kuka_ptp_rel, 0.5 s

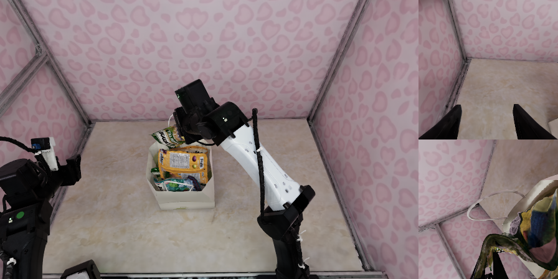R joints 43 114 140 -66 5 101, 381 24 364, 61 45 -65, -60 -27 -75, 9. L joints 21 47 50 -24 15 6, 299 373 302, 93 8 -35, 9 -100 0, 64. Camera -116 -66 880, 64 1 -77, -1 -100 -1

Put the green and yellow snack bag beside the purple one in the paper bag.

R: PTP_REL {A1 0.09, A2 -2.44, A3 -1.80, A4 1.24, A5 -0.10, A6 4.84}
R: GRIP(6.8)
L: GRIP(63.9)
